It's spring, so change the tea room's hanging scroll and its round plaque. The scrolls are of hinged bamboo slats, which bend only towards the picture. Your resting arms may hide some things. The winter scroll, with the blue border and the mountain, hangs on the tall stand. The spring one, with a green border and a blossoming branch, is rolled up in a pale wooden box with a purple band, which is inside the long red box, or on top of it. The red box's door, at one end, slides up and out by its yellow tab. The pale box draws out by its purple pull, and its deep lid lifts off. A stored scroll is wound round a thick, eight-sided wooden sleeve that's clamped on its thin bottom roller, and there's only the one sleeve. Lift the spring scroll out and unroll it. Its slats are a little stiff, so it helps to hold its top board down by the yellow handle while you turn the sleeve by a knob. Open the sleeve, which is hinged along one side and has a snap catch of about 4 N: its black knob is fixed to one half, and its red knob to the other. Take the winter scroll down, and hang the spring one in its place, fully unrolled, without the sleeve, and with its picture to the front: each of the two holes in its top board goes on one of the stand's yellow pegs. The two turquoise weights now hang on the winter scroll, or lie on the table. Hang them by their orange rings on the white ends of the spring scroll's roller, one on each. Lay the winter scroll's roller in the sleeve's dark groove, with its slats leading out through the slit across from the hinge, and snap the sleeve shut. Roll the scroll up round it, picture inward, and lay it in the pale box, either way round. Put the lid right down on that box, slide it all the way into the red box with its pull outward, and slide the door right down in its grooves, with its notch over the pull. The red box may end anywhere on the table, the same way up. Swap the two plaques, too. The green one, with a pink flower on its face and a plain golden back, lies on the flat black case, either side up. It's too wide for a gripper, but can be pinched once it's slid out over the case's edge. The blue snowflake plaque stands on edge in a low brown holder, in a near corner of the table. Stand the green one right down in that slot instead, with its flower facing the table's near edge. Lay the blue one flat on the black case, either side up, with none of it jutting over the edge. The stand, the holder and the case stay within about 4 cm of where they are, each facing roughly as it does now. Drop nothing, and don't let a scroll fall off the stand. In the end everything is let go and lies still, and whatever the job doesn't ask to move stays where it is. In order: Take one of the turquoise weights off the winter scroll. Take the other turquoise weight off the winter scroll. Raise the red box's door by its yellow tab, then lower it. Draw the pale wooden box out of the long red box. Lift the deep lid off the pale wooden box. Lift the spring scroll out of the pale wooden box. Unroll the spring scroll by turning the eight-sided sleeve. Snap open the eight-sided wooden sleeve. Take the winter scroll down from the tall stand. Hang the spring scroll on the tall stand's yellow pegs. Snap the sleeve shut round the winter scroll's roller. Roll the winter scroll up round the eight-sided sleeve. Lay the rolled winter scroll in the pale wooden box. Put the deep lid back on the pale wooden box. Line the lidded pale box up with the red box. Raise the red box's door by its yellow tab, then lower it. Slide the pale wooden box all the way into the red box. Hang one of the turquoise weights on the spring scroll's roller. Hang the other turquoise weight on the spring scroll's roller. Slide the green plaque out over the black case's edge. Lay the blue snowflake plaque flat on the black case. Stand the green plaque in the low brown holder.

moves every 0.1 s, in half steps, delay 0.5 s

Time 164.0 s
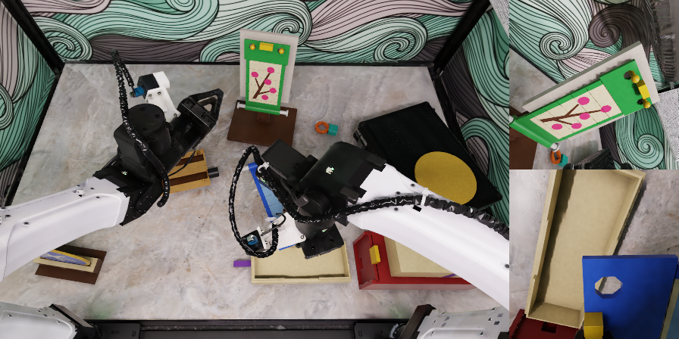C562 R519646292499600499466500594009 L481619354550512586545412485029

R426510503503508505491 L481532472512528523506
R405512503503506505491 L468540469511530527500
R400518499504504503491 L464542466513532527500
R402518500504504503491 L469546463510534529500
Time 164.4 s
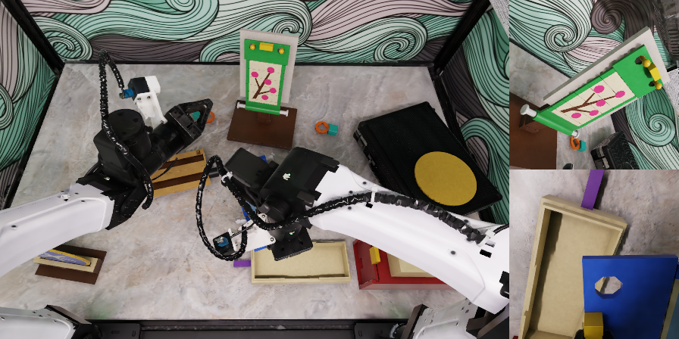C562 R508649291499600500467500594009 L475623352557514581552418477029

R404518500504506503491 L472552459508534528500
R434510501504506503491 L487546467504528521500
R439512499502506502491 L485546466504528521500
R433512498 L481548463503530523500
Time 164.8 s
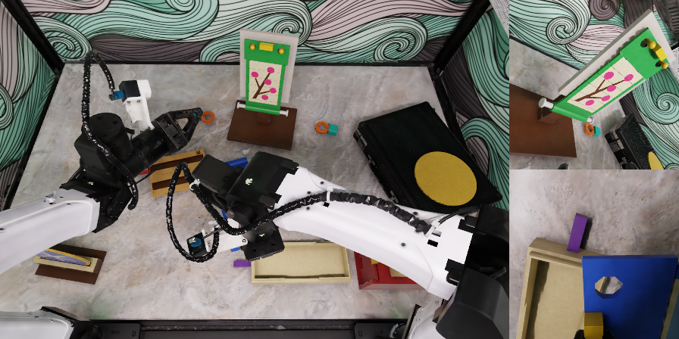C562 R496651291498600500468499595009 L470625349564515576557425467034

R412516500 L467554462505530526500
R431516496 L477548464502526521500
R455532493 L473556455503532525505
R471544494 L464564447504538529505
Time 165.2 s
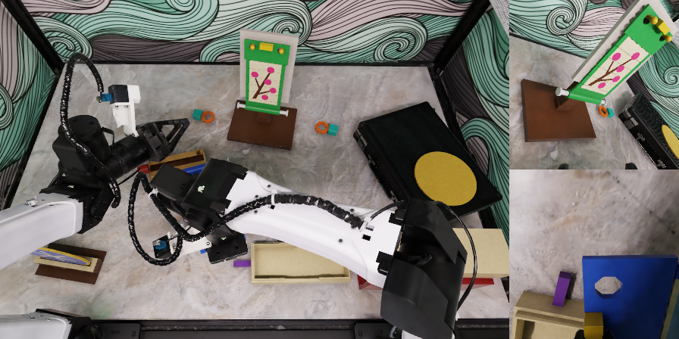C562 R484654291497600501469499595009 L465629346570518569561434456034

R478536497 L446568444507542536500
R480522498 L447564440509546537500
R482504498 L452554439511550537500
R484496501503502505491 L454554435511552537500
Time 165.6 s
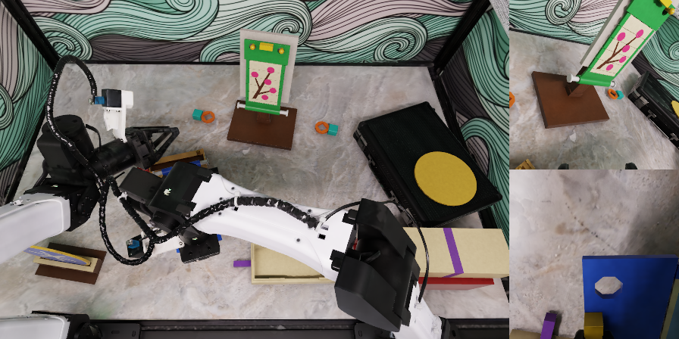C562 R472657292495600501470497595009 L459633343574523563563444447037

R484496501 L452560435507552534500
R486498499 L451566431501552533500
R486500499 L451566431500550531500
R492504498 L454558429500550529500
